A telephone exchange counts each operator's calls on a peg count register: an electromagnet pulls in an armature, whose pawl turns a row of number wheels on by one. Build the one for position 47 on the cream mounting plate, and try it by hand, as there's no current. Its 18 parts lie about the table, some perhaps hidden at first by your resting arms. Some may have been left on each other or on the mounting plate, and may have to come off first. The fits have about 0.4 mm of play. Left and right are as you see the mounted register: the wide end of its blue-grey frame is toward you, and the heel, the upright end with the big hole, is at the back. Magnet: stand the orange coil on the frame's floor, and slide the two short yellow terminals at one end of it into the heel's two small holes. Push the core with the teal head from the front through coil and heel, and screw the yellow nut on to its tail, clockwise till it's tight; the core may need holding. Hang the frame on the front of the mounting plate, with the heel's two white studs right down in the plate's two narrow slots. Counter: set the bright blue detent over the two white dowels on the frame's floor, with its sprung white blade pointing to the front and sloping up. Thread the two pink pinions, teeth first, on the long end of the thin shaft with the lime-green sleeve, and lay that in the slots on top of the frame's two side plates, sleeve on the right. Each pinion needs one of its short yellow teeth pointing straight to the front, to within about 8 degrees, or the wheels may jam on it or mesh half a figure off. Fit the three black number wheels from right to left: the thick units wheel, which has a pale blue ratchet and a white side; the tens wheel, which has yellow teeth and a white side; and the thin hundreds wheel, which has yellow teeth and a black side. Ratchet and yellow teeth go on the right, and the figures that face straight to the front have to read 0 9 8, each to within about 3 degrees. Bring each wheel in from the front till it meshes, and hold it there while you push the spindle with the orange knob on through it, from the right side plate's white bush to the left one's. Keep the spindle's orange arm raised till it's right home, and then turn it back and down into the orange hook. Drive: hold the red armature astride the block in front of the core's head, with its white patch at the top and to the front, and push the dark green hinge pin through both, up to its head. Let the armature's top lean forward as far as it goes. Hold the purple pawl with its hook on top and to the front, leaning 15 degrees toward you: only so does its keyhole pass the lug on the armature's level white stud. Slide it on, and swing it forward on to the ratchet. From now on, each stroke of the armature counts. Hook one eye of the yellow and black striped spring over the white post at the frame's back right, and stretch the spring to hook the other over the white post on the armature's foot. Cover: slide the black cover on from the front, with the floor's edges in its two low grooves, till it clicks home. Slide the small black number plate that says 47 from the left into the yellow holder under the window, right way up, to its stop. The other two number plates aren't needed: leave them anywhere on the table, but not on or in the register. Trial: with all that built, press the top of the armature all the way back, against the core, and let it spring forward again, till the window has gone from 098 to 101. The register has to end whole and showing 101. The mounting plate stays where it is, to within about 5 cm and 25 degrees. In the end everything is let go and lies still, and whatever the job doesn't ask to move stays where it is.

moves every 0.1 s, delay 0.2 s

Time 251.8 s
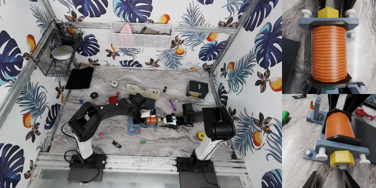C555 R540727348412546512495467594043 L511723350545589500504498400026

R497471519545497508500 L499500503
R497470517545496507500 L499500503
R497470515545496507500 L499500502
R497471514544495507500 L499500502
R497474510542495507500
